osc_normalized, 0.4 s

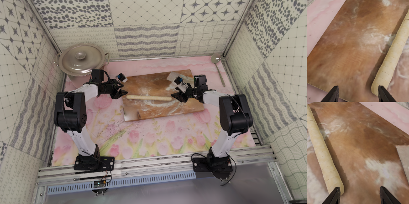R 404 -127 72, 43 68 -59, 86 -50 5, 53. L 411 185 80, 41 -67 -61, -87 -49 -5, 52. Camera -185 20 944, 51 -1 -86, 1 -100 2

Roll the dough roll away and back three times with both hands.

[0.008, 0.209, -0.006, -0.045, 0.040, 0.331, -0.16, 0.030, -0.135, -0.013, 0.038, 0.023, -0.350, -0.14]
